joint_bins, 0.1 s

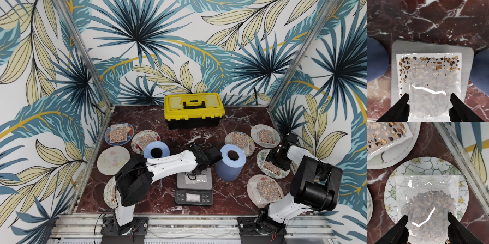R joints -25 94 52 -32 3 10, 294 -453 29, 21 -18 -96, -58 -81 2, 59. L joints -60 110 84 -57 -17 -65, 234 -9 82, 30 2 -95, 9 -100 0, 59. Camera -97 54 880, 62 -1 -78, 0 -100 1

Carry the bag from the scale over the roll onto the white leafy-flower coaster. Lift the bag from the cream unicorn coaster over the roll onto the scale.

128 130 127 130 128 128 122 128 129 127 130 127 128 123
